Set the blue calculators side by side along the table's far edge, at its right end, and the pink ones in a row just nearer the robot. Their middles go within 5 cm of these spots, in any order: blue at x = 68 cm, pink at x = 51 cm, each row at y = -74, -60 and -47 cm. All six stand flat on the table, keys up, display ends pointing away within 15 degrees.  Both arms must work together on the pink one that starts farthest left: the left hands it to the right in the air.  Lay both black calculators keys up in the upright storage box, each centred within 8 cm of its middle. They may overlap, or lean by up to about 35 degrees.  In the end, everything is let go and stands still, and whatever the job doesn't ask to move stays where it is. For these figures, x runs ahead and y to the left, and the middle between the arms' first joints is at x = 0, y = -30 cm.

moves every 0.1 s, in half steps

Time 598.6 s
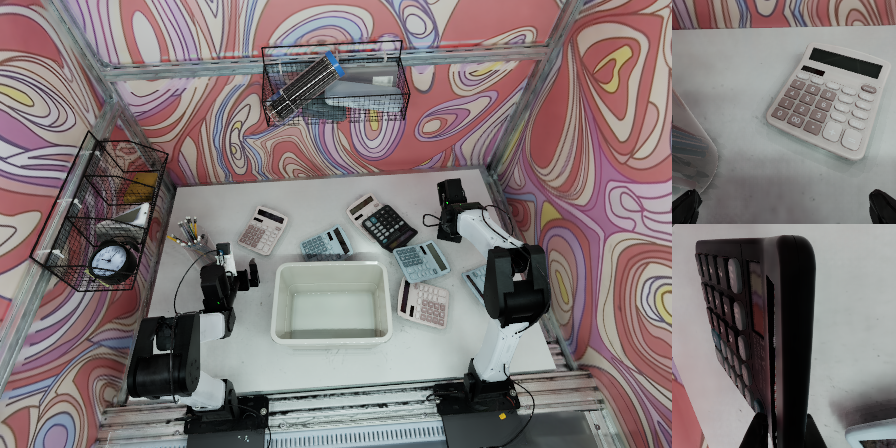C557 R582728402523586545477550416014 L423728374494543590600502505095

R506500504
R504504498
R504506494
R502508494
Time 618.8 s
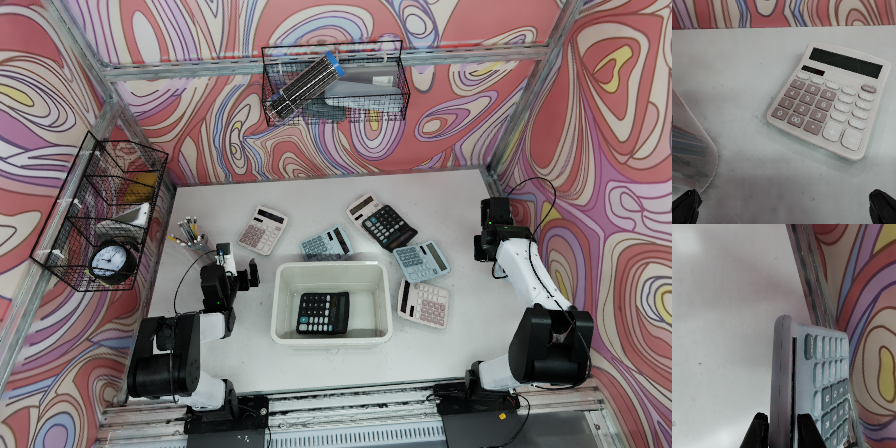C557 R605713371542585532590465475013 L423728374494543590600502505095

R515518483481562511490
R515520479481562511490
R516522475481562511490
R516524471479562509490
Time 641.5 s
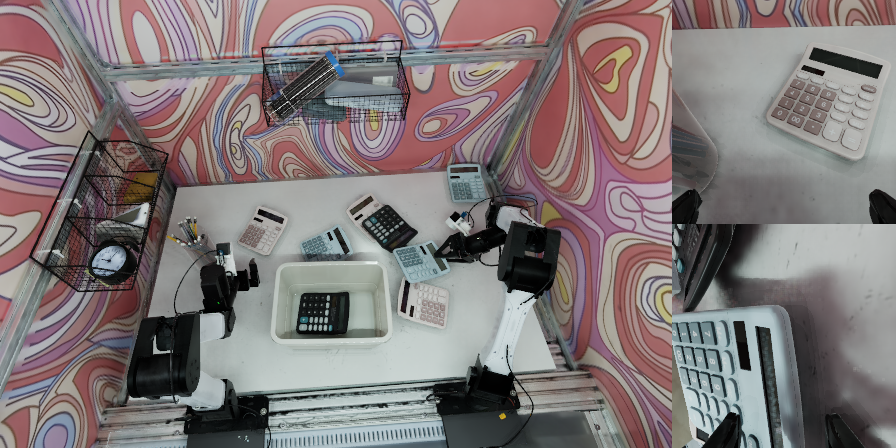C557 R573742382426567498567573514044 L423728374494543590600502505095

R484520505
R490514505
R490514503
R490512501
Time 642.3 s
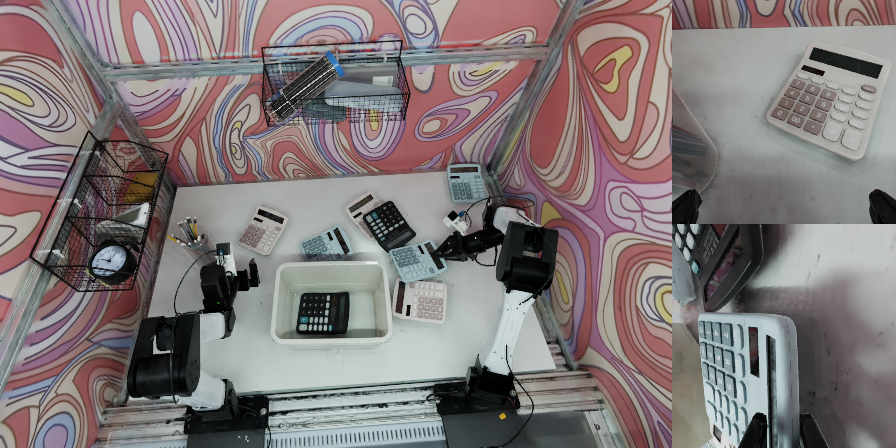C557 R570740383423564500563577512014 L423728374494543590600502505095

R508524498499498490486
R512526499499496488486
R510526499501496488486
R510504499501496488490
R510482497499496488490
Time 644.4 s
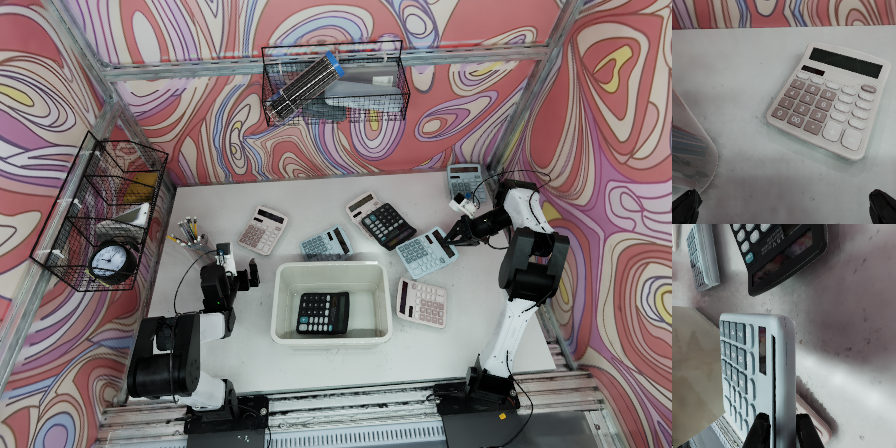C557 R573720382430571498570569519012 L423728374494543590600502505095

hold
hold
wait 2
R510486493511490491490
R519472485519482481490
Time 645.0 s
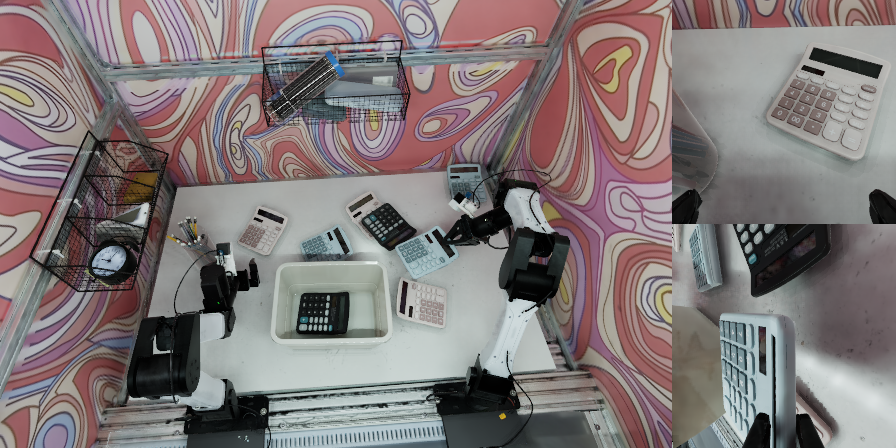C557 R573719382430572498570568522012 L423728374494543590600502505095

R525464478526472472490
R532466472526466466490
R536478470524464463490
R538490470522462463490
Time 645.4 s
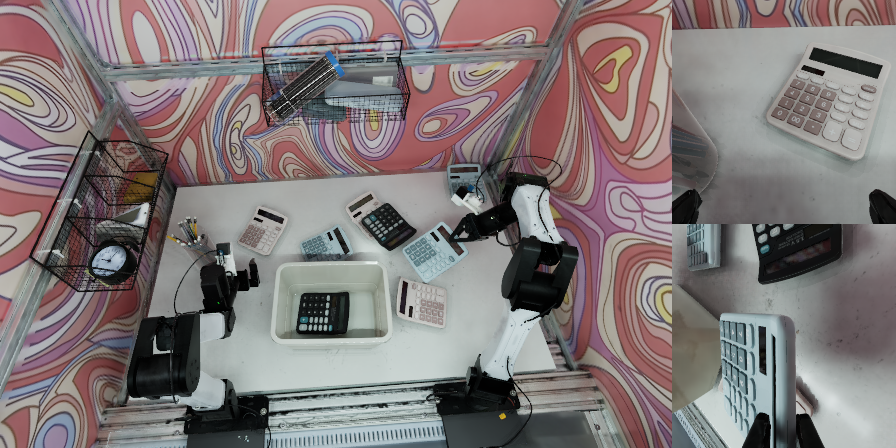C557 R576711379439579502573555542012 L423728374494543590600502505095

R536496468520460461490
R536498468520458461490
R534500468520456461490
R532504466518456461490
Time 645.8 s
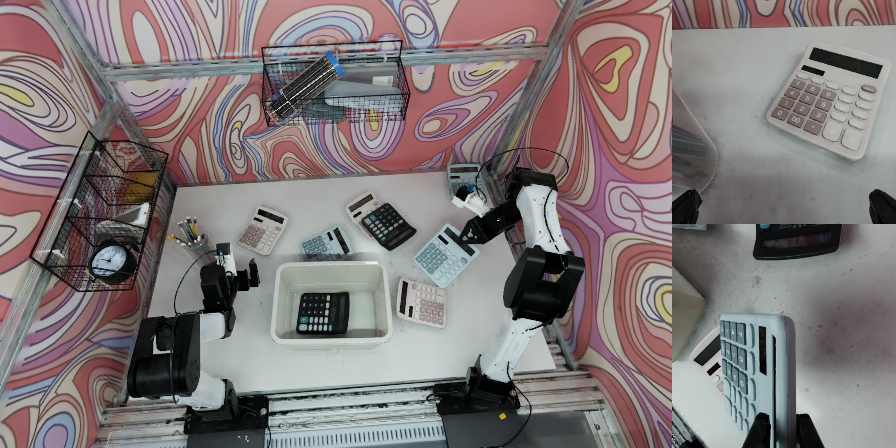C557 R580706375451587504570536562011 L423728374494543590600502505095

R530510464514454463490
R530514466512454463490
R532518470510452463490
R532520470508450462490
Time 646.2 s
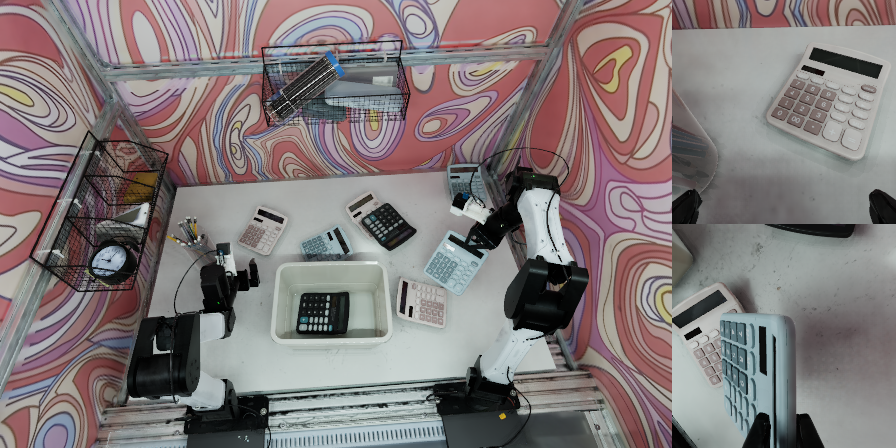C557 R582705371462592505561522576011 L423728374494543590600502505095

R532522472504450462490
R532524472502448462490
R532530472498448462490
R534534472496448464490
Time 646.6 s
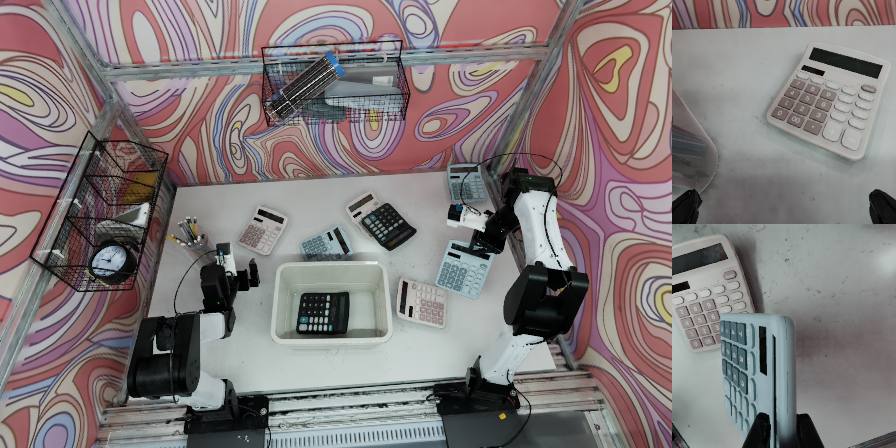C557 R584705368473596502543510590011 L423728374494543590600502505095

R536538474492446465490
R536540476488446465490
R535546478484446467490
R533554478480446469490
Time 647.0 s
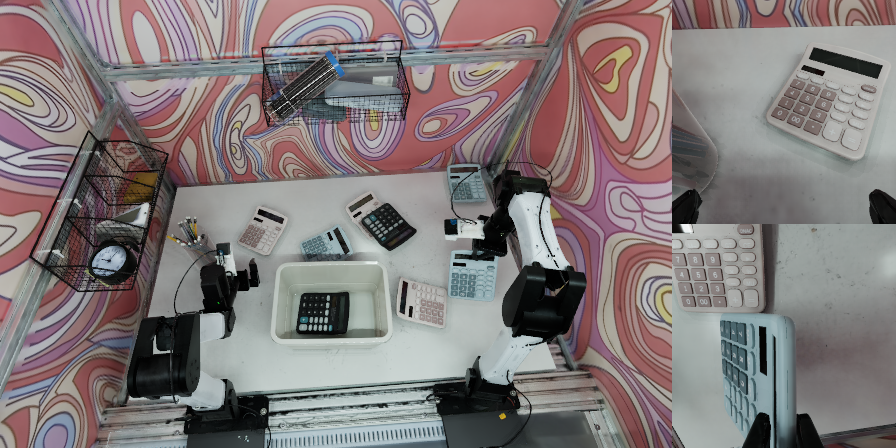C557 R587708365486599496518506598011 L423728374494543590600502505095

R533566478472448470490
R533578478468450472490
R531582492471464476490
R530578504477476481490
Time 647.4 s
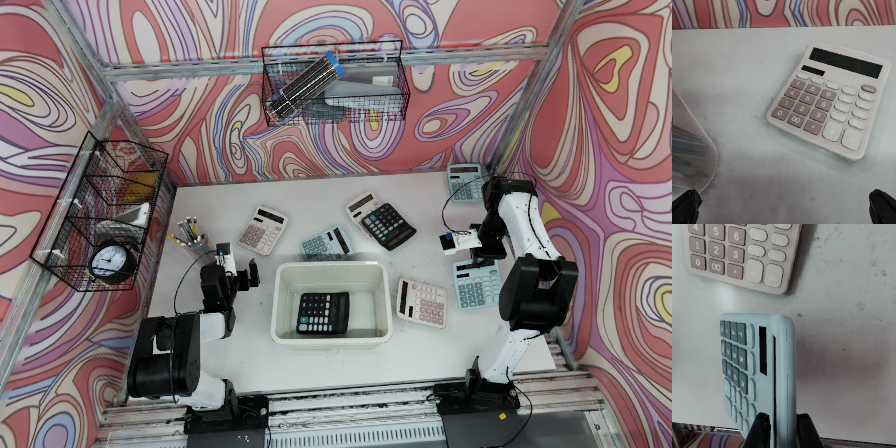C557 R588715363495599485498515599011 L423728374494543590600502505095

R529572522487486483490
R526570528491492485490
R526570530491494485490
R526570530491494487490
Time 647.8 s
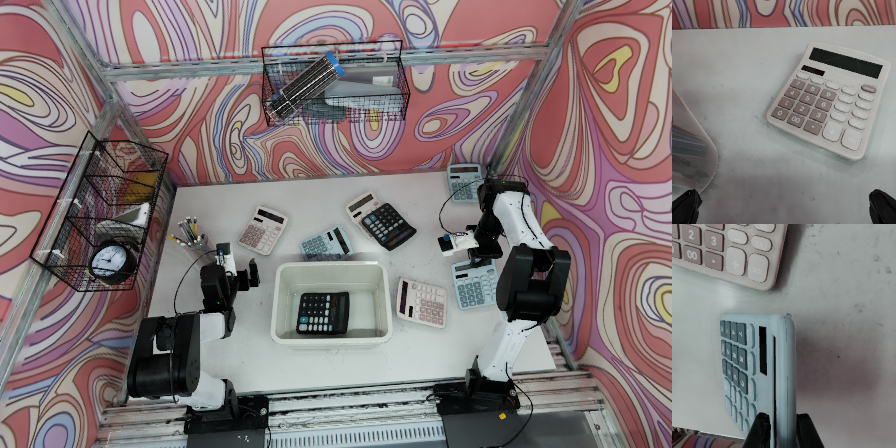C557 R589721366496598483495517598011 L423728374494543590600502505095

R526570532493496488490
R528578536493496486490
R526576534495496486490
R528584534497496486490
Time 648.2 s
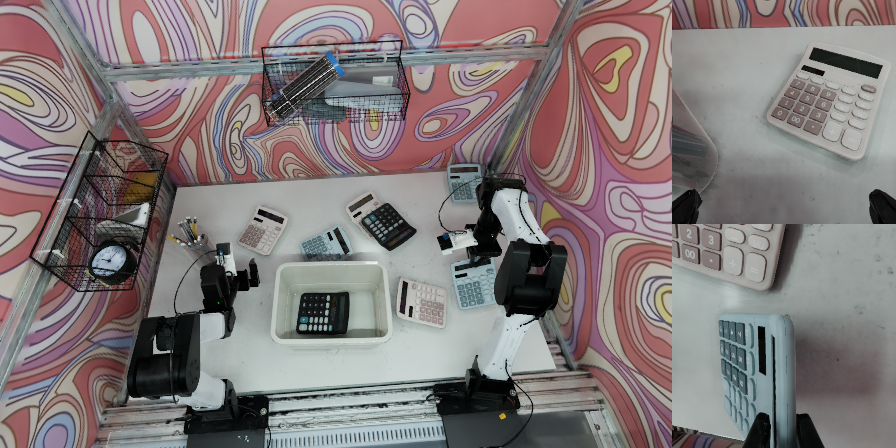C557 R590722367495598480495520598011 L423728374494543590600502505095

R528592538499496486490
R530598540499496486490
R528598540499496486490
R528602540499496486490
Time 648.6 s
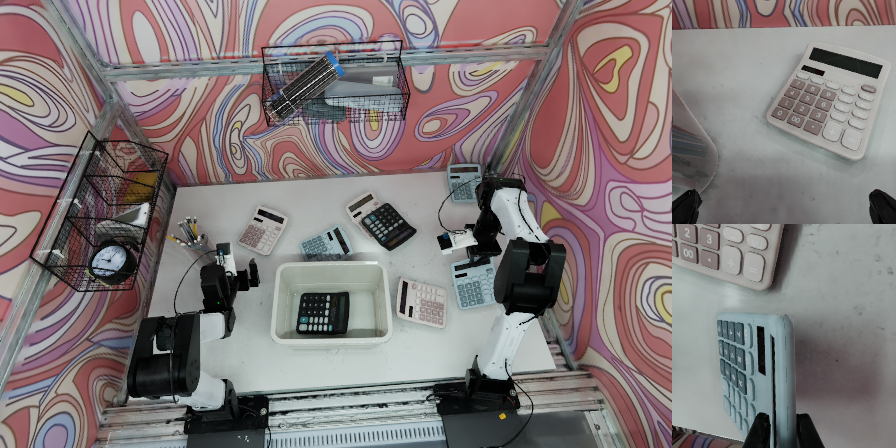C557 R590723367495598479494521598012 L423728374494543590600502505095

R527606542499496486490
R529612544501496486490
R529616544501496486490
R529620544501498486490
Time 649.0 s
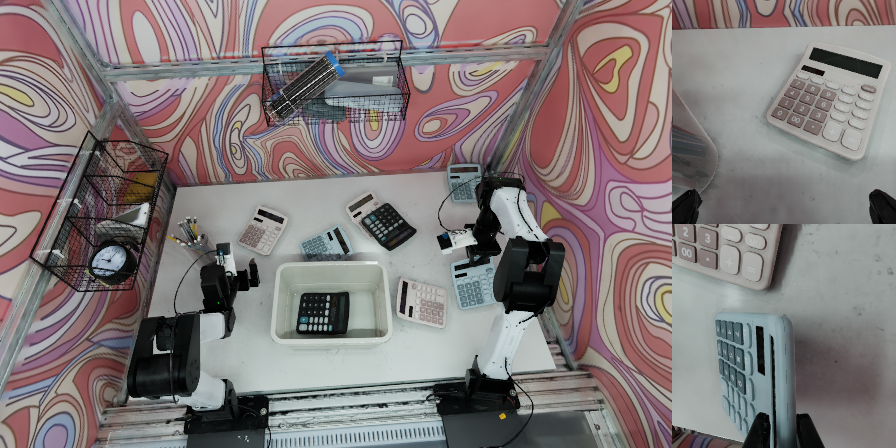C557 R590723368495598478494521597012 L423728374494543590600502505095

R527620546501498486490
R527620544501498486490
R526616542501498486490
R528614540503498484531
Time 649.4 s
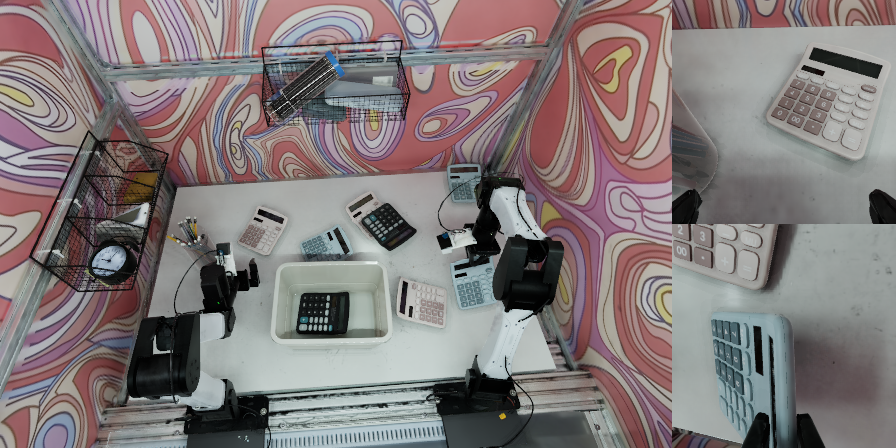C557 R590725369496598479494521598016 L423728374494543590600502505095

R528614540503498484531
R526602534501498486523
R525556516499498486500
R520528507499498488500
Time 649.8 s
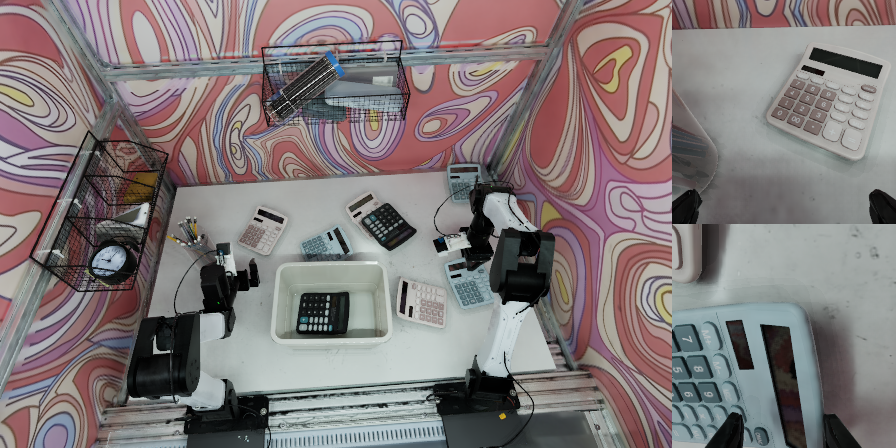C557 R592737375499598482494518598041 L423728374494543590600502505095

R514516495495500492500
R507512490492500496500
R503506488494500498500
R499502490
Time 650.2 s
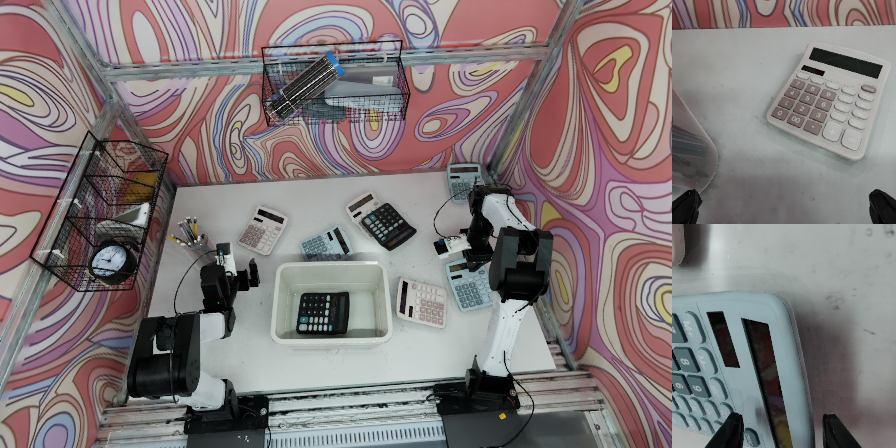C557 R594739375502598481493519598041 L423728374494543590600502505095

R498498492
R498496498
R498494498
R498494498
R498496498
R498496498
R498496498
R498496500
R498496500
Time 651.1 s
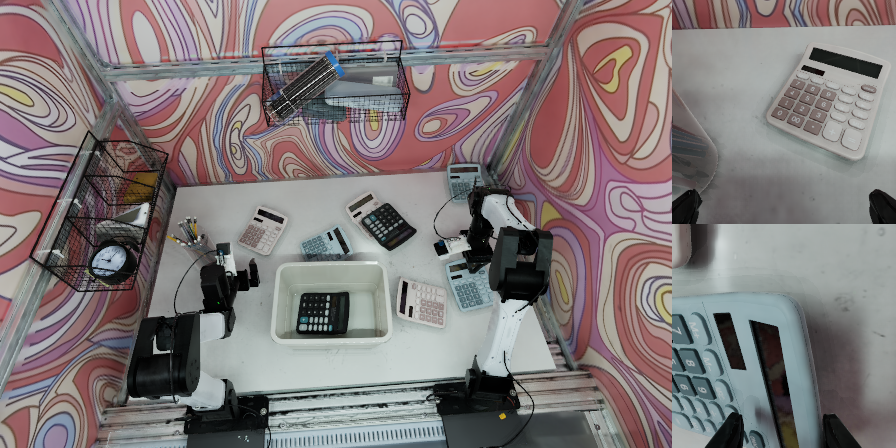C557 R594739374503598480493520598041 L423728374494543590600502505095

R498496500
R498496500
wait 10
R497476518
R496456532
R496444532508512504500
R495454516509520509500
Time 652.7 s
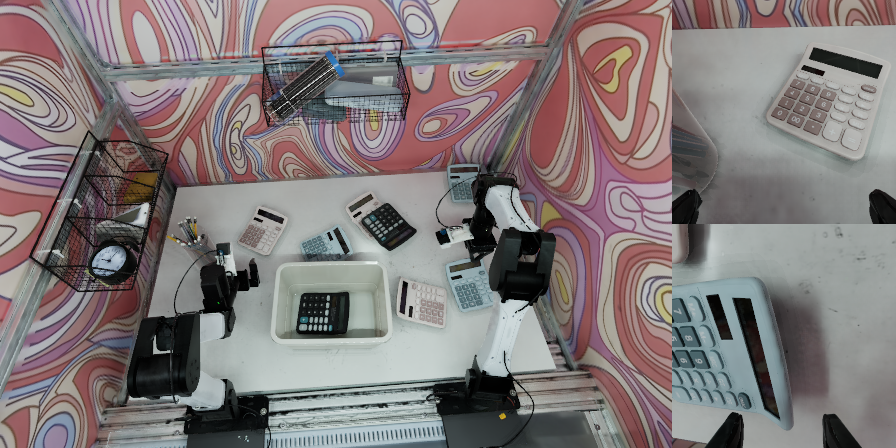C557 R593731379501599485496515599041 L423728374494543590600502505095

R495480484509530515500
R501480476517538515500
R510484473525544518500
R513490483531546518500
